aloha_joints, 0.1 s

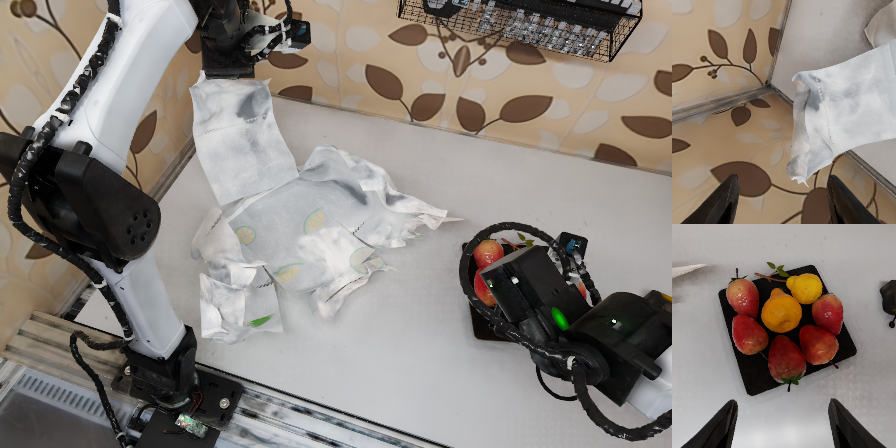R joints 51 64 49 -53 35 50, 221 -182 152, 64 -11 -76, -12 -99 4, 65. L joints -2 98 119 -72 -18 71, 416 338 336, 60 29 -75, -70 -28 -66, 59. Camera -117 3 710, 57 18 -80, 30 -95 0
[-0.034, 1.714, 2.069, -1.250, -0.311, 1.245, 0.64, 0.885, 1.108, 0.852, -0.918, 0.606, 0.866, 0.70]

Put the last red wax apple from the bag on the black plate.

[-0.041, 1.705, 2.087, -1.262, -0.316, 1.238, 0.65, 0.882, 1.086, 0.872, -0.910, 0.624, 0.863, 0.70]
